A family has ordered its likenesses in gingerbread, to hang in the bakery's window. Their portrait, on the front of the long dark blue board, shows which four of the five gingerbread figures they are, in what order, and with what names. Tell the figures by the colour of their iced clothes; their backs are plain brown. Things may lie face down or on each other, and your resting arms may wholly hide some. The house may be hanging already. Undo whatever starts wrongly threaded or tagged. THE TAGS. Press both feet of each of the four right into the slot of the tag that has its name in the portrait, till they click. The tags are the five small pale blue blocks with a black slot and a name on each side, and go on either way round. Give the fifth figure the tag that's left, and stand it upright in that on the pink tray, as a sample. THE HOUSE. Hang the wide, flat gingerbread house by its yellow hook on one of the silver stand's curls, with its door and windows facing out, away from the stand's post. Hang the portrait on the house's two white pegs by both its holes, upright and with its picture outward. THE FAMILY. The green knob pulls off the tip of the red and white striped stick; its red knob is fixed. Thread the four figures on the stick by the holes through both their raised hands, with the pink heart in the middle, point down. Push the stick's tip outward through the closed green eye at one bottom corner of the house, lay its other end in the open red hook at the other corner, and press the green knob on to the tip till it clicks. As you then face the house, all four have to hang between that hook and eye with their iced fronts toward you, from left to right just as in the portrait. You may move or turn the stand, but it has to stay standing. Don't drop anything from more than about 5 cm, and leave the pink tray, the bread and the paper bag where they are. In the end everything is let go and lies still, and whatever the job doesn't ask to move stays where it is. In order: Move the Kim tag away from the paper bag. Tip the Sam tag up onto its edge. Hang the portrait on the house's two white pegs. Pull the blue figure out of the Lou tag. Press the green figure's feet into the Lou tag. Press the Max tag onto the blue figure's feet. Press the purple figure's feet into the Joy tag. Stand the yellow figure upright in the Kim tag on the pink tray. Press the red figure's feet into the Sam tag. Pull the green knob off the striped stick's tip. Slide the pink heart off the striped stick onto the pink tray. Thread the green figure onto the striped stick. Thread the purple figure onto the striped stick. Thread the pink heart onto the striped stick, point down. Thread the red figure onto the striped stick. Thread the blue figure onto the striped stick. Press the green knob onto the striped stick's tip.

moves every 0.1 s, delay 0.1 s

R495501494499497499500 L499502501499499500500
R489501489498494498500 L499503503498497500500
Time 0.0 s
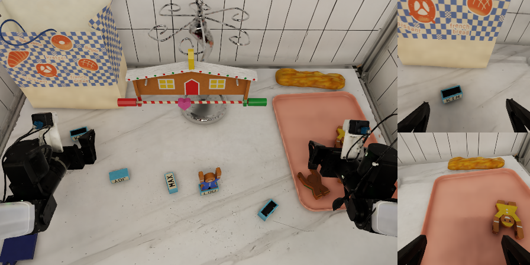C556 R585658351494541591600508503093 L423651353502534594599489502093

R479503478495488496495 L497506505496495501500
R471501471494482495495 L496508507494494501500
R470500473495482495500 L495506508495494501500
R468504470493480495500 L494506510494492501492
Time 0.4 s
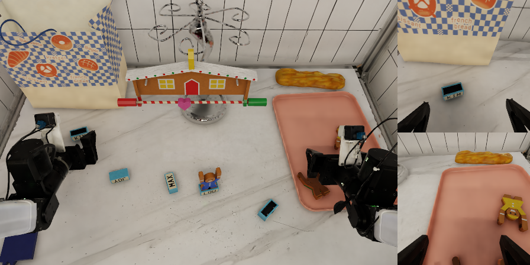C556 R580658345486545588599504513089 L423653353498539592599491506093

R465509466491479495500 L494509510493491501492
R468510467492481496500 L494509510493491501495
R466510465491480495492 L492510510492490501495
R466512463490479495492 L491511510492489501495
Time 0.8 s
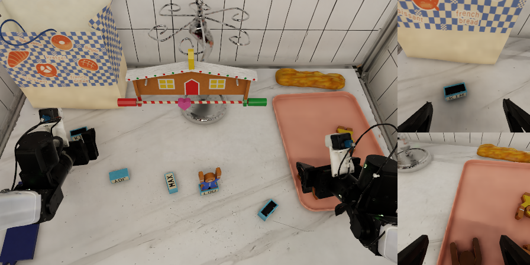C556 R571659336474551582595501530086 L422656356492544589599493513084

R469510466491481495495 L492510510493490501500
R469511464491480495500 L492512509492490501495
R467513461490479495500 L492513508491489501500
R470512463490481496500 L492510508492490501500
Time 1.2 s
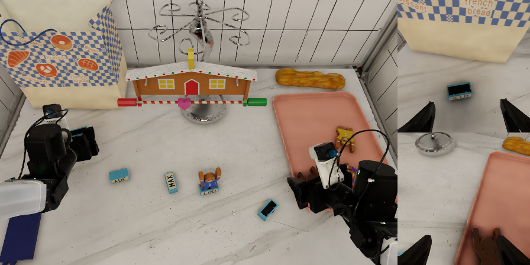C556 R562659327463557573588498547081 L420659359484551585597495522077

R472511464490482496492 L493509507493491501500
R476510468491484497492 L493508505494492501500
R477508471492486497500 L494508505494493501500
R481505475494488498500 L495506504495493501500
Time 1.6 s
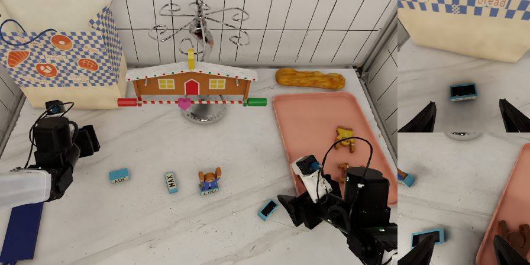C556 R556662319455564563581498559074 L419661360479555581596497528077

R485502480495490498500 L496504504496494501500
R489501485496492498500 L497504503497495501495
R490500487497493499500 L497503504498496501495
R490498490498493499500 L497503504498496501500
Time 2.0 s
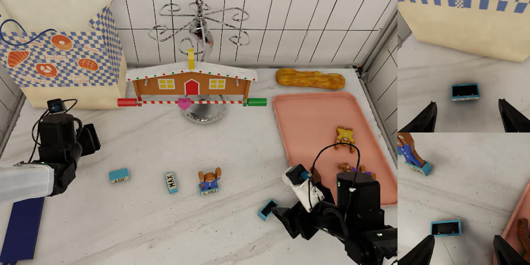C556 R551664313451568554574500567074 L419663361475558578595499532073

R491496492499494499500 L497502504498496501500
R491495493500494499500 L497501505498496501500
R491494494500494499500 L497501505498497500500
R494493497501496500500 L498500504499497500500
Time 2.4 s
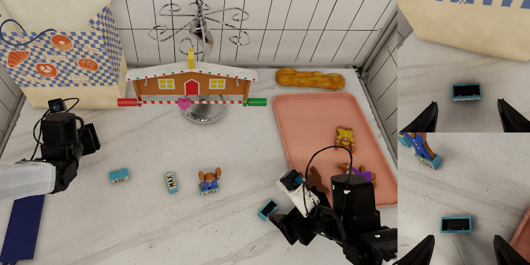C556 R549665310449570550571501571074 L418664362473559576594500533073

R496493499 L498500503
R498493500 L498500503
R498493501 L498500503
R498493501 L499499503
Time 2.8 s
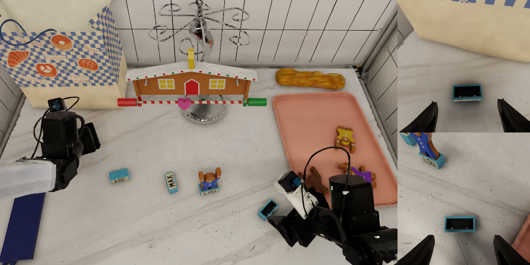C556 R548665309449570550570501571074 L418664362472560575594500535073

R498494501
R498494501
R498495501
R498497500
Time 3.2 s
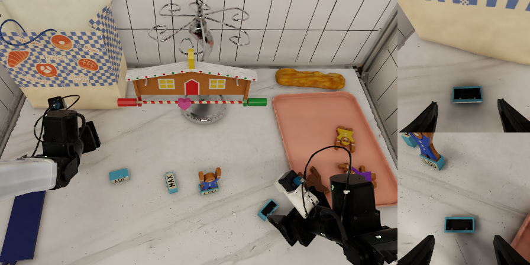C556 R548664310449570550570500572074 L418664363471559575593500536073

R498499499
hold
hold
hold
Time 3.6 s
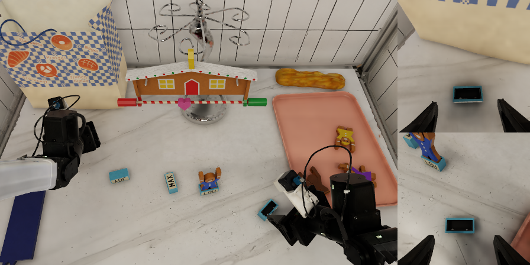C556 R548663310448570550569500572074 L418664362471560575593500536073

hold
R497506501 L499506504
R494512502 L499513508
R492518504 L498517510
R494522504 L498514511
R497520506500503500500 L498507511504500500500
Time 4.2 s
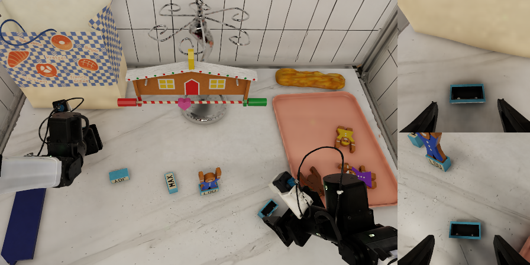C556 R545666309446570547567501575074 L418670363471562573593502536073

R499515508502504500500 L498502512505501500500
R500511509503504500500 L498500511505501500500
R501509507502504499500 L498498509504501500500
R502510506502504499500 L498499508503501500500
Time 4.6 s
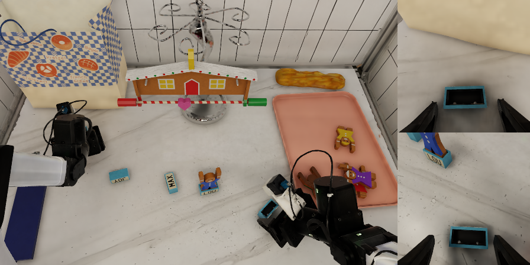C556 R543670310446570547566502575074 L418674365471562573593501536073

R503511505501504499500 L497500507503501500500
R503513504501504499500 L497503507503501500500
R503512503500504499500 L497503505
R504509502501503499500 L497500505
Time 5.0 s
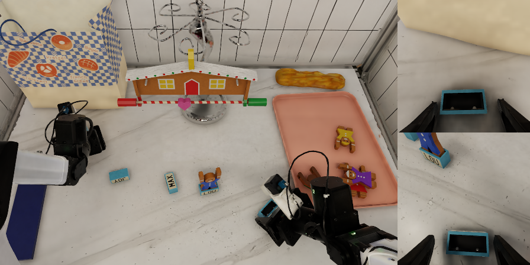C556 R542672311446569547567501575074 L418675367471561574593501536073

R505507502501503499500 L497498503
R505506501501503498500 L497498502
R505507500500503498500 L498498502
R505507500499503498500 L498498502
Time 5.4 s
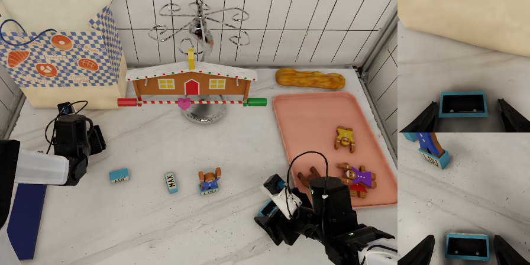C556 R542672312445569548567501575074 L417675367471561574593501536073

R505507500499503498500 L498499502
R505506499499503498500
R504504500
R502502500
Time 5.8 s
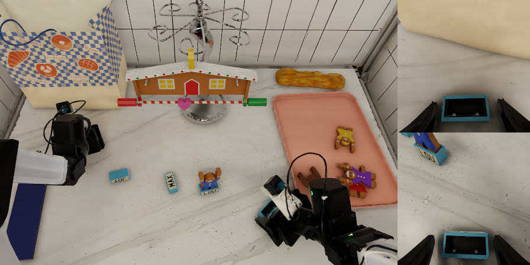C556 R543674311447570549568500573074 L417674368472560575594500535073

hold
hold
L500501498
L500501498
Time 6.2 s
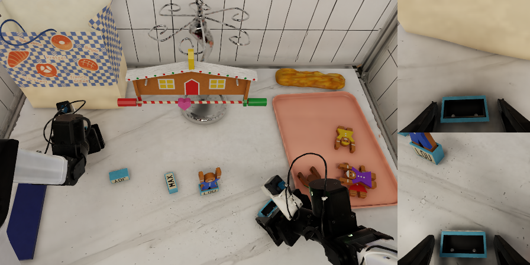C556 R543674312448570549569500572074 L417674368472559575594500535073

hold
L500501498
R500500499500500501460 L500501498499499500460
R500500500500500501460 L500501498499499500460
R500500500500500500460 L500501498499499500460
R500499500500500500460 L500501498499499500460
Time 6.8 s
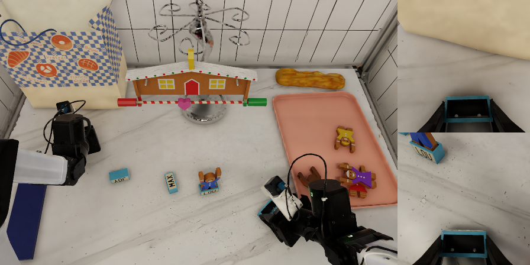C556 R544674311448570549569500572047 L417674368472559575594500535047

R500499500500500500460 L500501498499499500460
R500499500500500500460 L500501499499500500460
R500491500 L500492498
R500483500 L500483498
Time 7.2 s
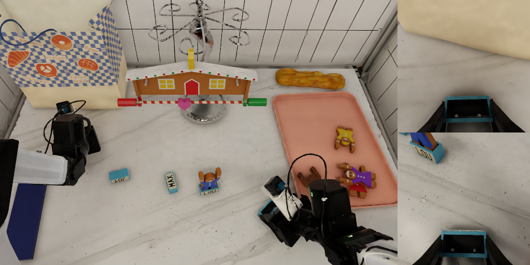C556 R544674311448570549569500572047 L417674368472559575594500535047

R499479501495503499490 L506478490493500498490
R497478502491507498490 L511473484488500497490
R498488500484511496490 L517473477483500494490
R501497495479515494490 L522477472479501492490
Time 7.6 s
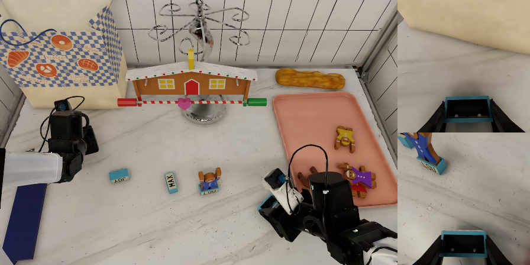C556 R541667313450572548571503570047 L419669364473567569594502535047

R504503494476518493490 L523486463474501491490
R505505493474519492490 L524493456470501490490
R505505494475519491490 L525496453469501490490
R505503493475519491490 L526495451469501490490
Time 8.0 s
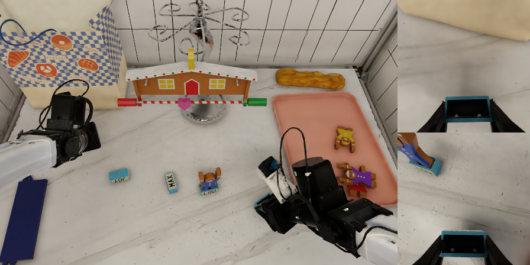C556 R540667313459582539580512559047 L424665357478581554594503534047

R505502492476519491490 L526495450469501490490
R506502491476519491490 L525494450470501489490
R506501491475519491490 L525495450470500489490
R505501490475519491490 L525498449469500489490
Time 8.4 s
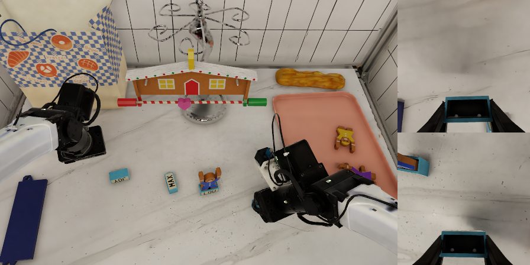C556 R539667313471593523590518539047 L432663345488595528595503531047

R505500489475518491490 L526503449468500490490
R504499487475518491490 L527506448467500490490
R505499486475517491490 L527506448467500490490
R504498486474517491490 L526504448467500490490
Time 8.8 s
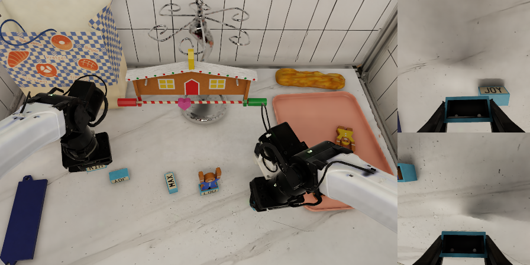C556 R539667314479597509596519521047 L439664335496600505596503529047

R504497485474517491490 L525502450468500490490
R503496484473517492490 L525502451469500490490
R503496482473517492490 L520506459474499492490
R503495481472517492490 L516511467480499493490
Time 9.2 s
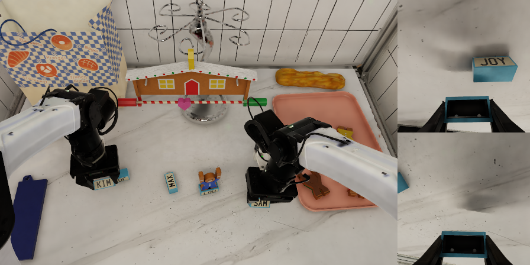C556 R537667314486599490599514501047 L446668322504597476596503527047

R504495482473517492490 L510514477486499495490
R504495482473517492490 L507517483491499497490
R505502482478513494490 L505516486493499498490
R506507482482509495490 L504512491495499498490
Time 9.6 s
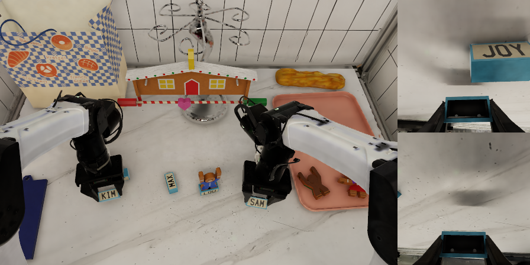C556 R536667313488596474599508485047 L448672318507595468596502527047

R506507483487506496490 L504507494496499498490
R506507486490504497490 L504503493496499499490
R506507488491502497490 L503502492495499499490
R506508488492501497490 L503501491495499499490
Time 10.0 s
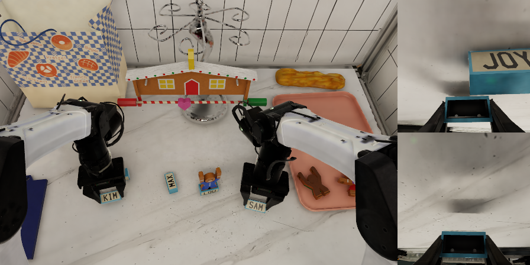C556 R536670312489594468598505479047 L448674319507595469596502527047

R506510489493501498490 L503501490495499499490
R506508490494501498490 L503501491495499499490
R506508491494501498490 L502501491495499499490
R505508492494501498490 L501500492496499500490
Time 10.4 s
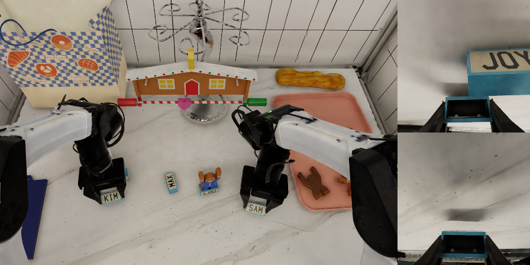C556 R536672311489594467598504479047 L449675318508594468596501528047

R506507491494501498490 L500499493497500500490
R506504490494501498490 L500499494
R506502490494501498490 L499499497
R506501491494501498490 L499499499
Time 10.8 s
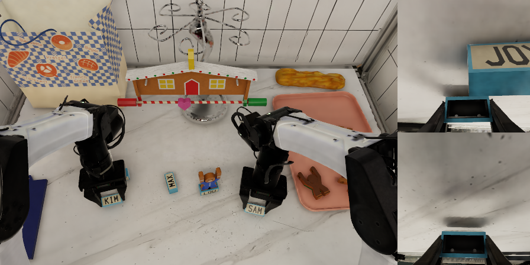C556 R536674311489594467598504479047 L449675317508593465596502528047

R506501491494501498490
R506501490494501498490
R506500490494501498490
R505499491495500498490
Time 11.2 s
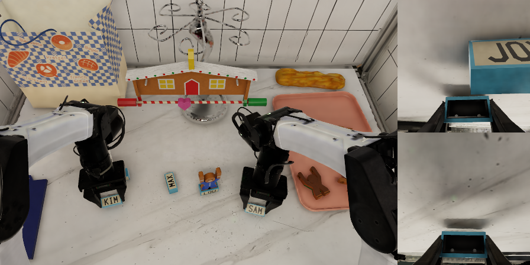C556 R537674311489593466598503478047 L449675316508593464596502528047

R503499493496500499490
R502499496
R501499498
hold
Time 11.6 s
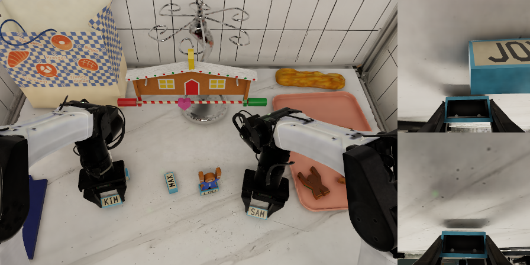C556 R538674309490592462597501478047 L449675316508593464596502528047

hold
hold
hold
R500500501501500500520 L500500501500500500520
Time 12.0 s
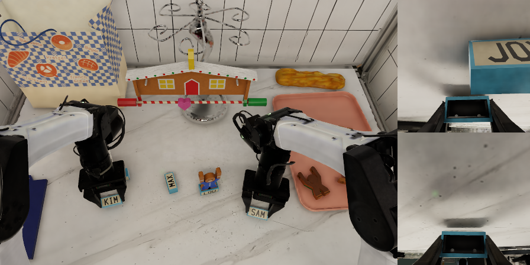C556 R538674309490592462597501477047 L449675316508593464596502528047

R500500501501500500520 L500499501500500500520
R500500501501500500518 L500500501500500500518
hold
hold
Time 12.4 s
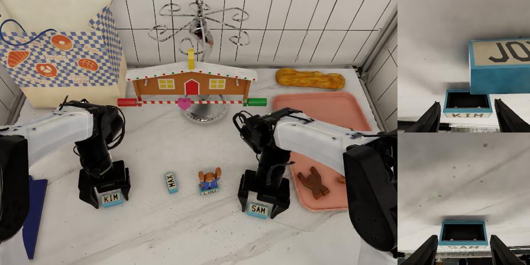C556 R538674309490592462597501477065 L449675316508593464596502528066

hold
R499496502 L500494502
R500492503 L500489503
R500483505 L499479504
R501473508 L498470505
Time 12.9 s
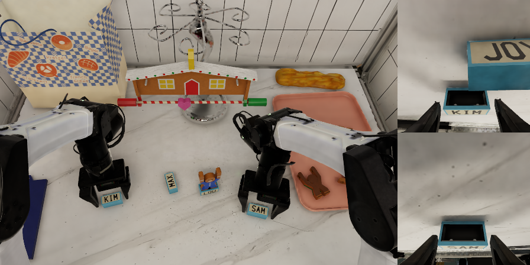C556 R538674309490592461597501477065 L449673317508593464596502528066

R501465510 L495465504
R502460510 L491463503501500500500
R503465505 L476473496503501501506
R504471502 L463481491506502501506
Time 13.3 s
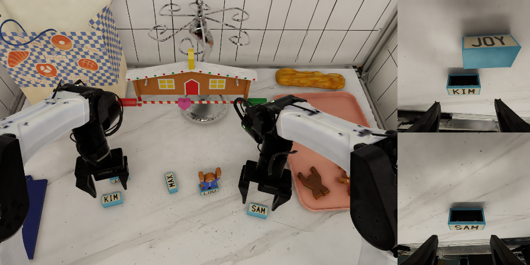C556 R537666313489592462597501476065 L448665320509593465596501528068

R504477500 L459487489508503502500
R503483500 L456494489509504503506
R502486501 L456499493511506503506
R502489502 L454502496513506503500
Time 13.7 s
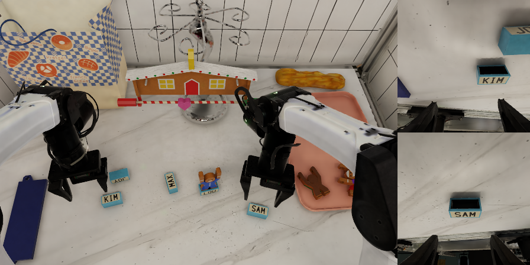C556 R538663312490591460597500476065 L436662316508594468596501528075

R501489503503499500500 L465501501512505502500
R501490503503499500500 L465501503513506502506
R501490503503499500500 L463502503514506503506
R501491503503499501500 L456504499514506503500
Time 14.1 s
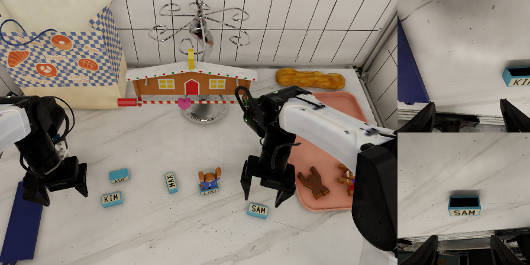C556 R538662312490591460597500476065 L425663313506596474597500525080

R501494502 L464501501512505503500
R501497501 L465501503513506503506
L466501504513507503506
L466502502512506503500
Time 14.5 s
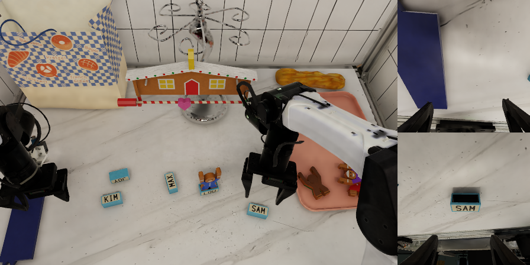C556 R538660312489592462597502477065 L414664311505598481597499523086

L467500503512505504500
L474500504511505504500
L479500504510505504500
L482499505509504504500
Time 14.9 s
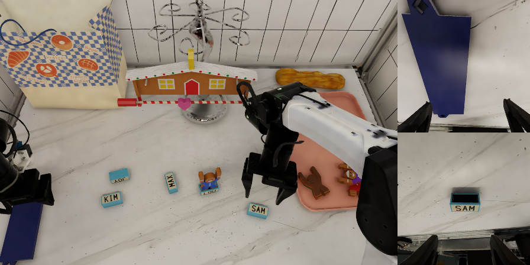C556 R538660312489592462597502477065 L405665309504599487598498520087

L484499505508503504500
L485498505508503503500
L486498504508502503500
L486498504508502503500
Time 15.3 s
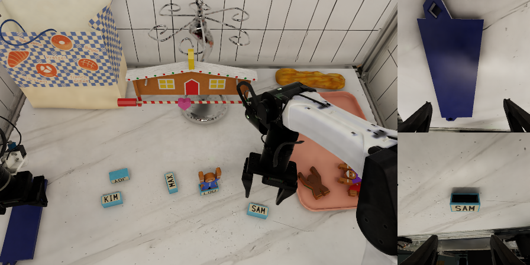C556 R538660312489592462597502477065 L401665309503599490598498518087

L487498504508501503500
L490498505507501503500
L493498505506501503500
L495497506506501503500
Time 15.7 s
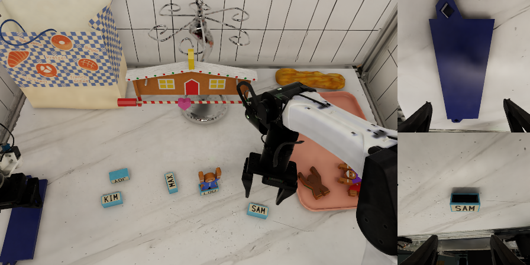C556 R538660312489592462597502477065 L398666308503600492599498517087

L496497505506500503500
L496497505505500503500
L496497505505500503500
L496497505505500502500
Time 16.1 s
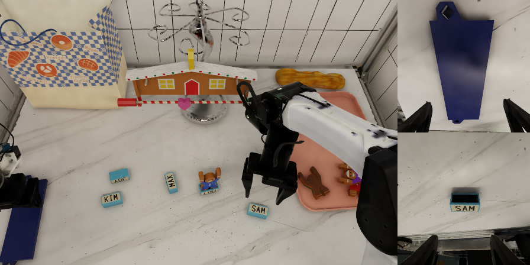C556 R538660312489592462597502477065 L398665309502600494599499516087

L497499503503500502500
L498500501
hold
hold
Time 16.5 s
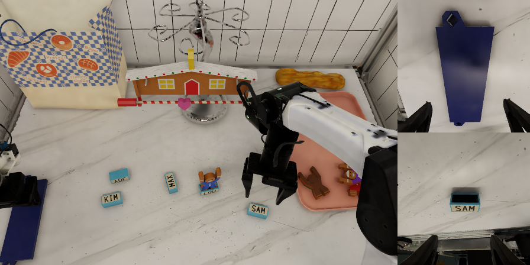C556 R538660312489592462597502477065 L397665310500600497599500516087

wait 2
L500505500497500499500
L500509500494500499500
L500516501489501498500
L500519501486501498500
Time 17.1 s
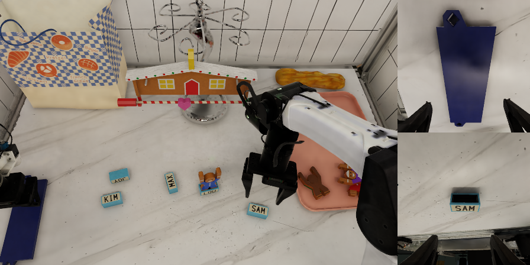C556 R538660312489592462597502477065 L397667309501600493599500516087

L499518502486501498500
L501513501487501498500
L501510499490500499500
L502509498493500499500
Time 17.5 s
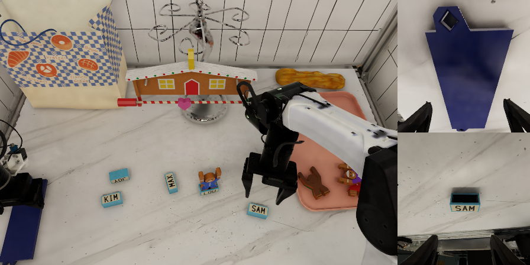C556 R538660312489592462597502477065 L396673310502598483599500513087

L503509496494500499500
L503510496495499499500
L503512496495499499500
L503510497495499499500
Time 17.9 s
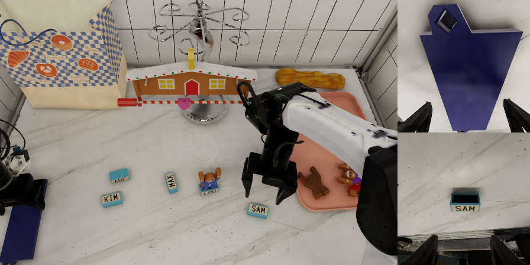C556 R538660312489592462597502477065 L396674310502598481599501513087

L503509497496499499500
L503507497496499499500
L503506498497499499500
L504506498497499499500
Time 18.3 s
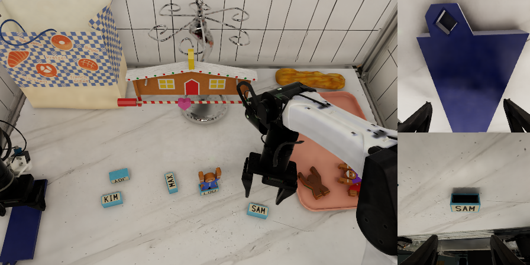C556 R538660312489592462597502477065 L396675310502598480599501513087

L504506498497499499500
L503505498497499499500
L502502498
hold
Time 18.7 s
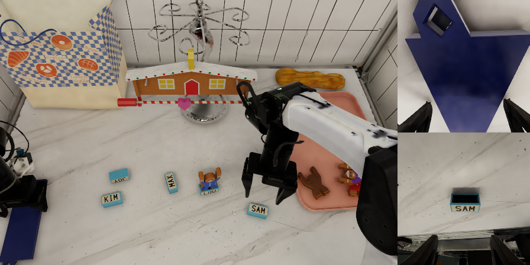C556 R538660312489592462597502477065 L397676310503597478599500514087

hold
hold
L500499499499501500460
L500499499499501500460
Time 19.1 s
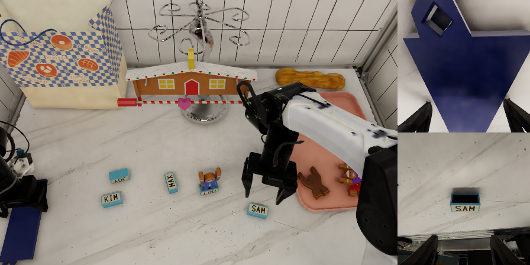C556 R538660312489592462597502477065 L397677309503597477599500514078

L500499500500501500460
L500499500500500500460
L500499500500500500460
R499499500 L500495500
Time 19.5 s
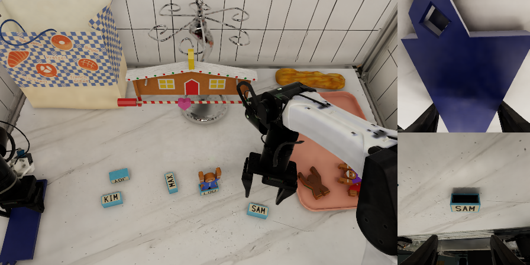C556 R538660312489592462597502477065 L397677309503597477599500514069

R498497501500501502500 L500491500
R497496501 L500480501
R496494501500501504500 L501470502502501500490
R495492501500501505500 L507460503506504500490
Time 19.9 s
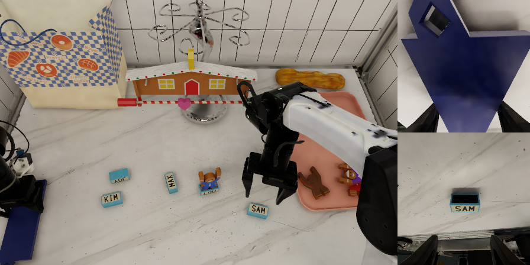C556 R538660313489592462597502477065 L397674309504597475599500514069

R494491501501502506500 L513453502510506499490
R494491501501502506500 L514460500510506498490
R492488501501502507500 L517461501512508497490
R491486502502502508500 L521462502513509496490
